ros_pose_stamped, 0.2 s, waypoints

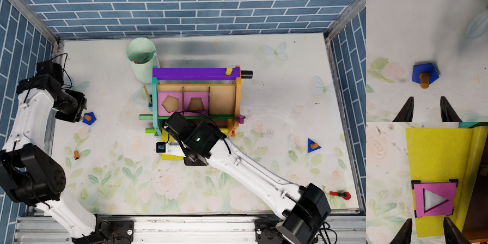R 260 -3 116, 6 5 -100, 100 -1 6, 40. L 408 401 71, 2 -3 -100, 97 -26 3, 35. Camera 154 18 868, 26 2 -97, -1 -100 -2
right_pose: {position: {x: 0.2599, y: -0.0031, z: 0.1163}, orientation: {x: 0.711, y: 0.702, z: 0.036, w: 0.003}}
right_gripper: {position: 0.0405}
left_pose: {position: {x: 0.4076, y: 0.4009, z: 0.0706}, orientation: {x: 0.793, y: 0.609, z: 0.001, w: 0.017}}
left_gripper: {position: 0.0352}

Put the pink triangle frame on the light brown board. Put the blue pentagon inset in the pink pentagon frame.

right_pose: {position: {x: 0.2488, y: -0.0079, z: 0.1075}, orientation: {x: 0.712, y: 0.702, z: 0.009, w: 0.001}}
right_gripper: {position: 0.0415}
left_pose: {position: {x: 0.4076, y: 0.4021, z: 0.0707}, orientation: {x: 0.796, y: 0.605, z: 0.009, w: 0.007}}
left_gripper: {position: 0.0357}
